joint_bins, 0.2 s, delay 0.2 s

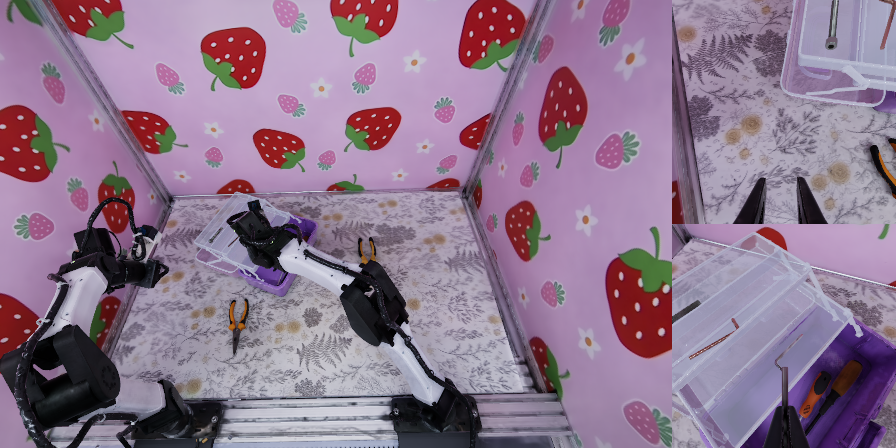R joints 52 128 113 -31 22 22, 423 118 169, 70 26 -66, 34 -94 -1, 3. L joints 26 82 62 -42 22 35, 337 393 161, 55 -15 -82, -27 -96 0, 22. Camera -121 -100 900, 63 2 -78, -2 -100 -3

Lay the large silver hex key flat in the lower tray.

127 140 145 129 122 119 0 128 128 128 128 128 128 63
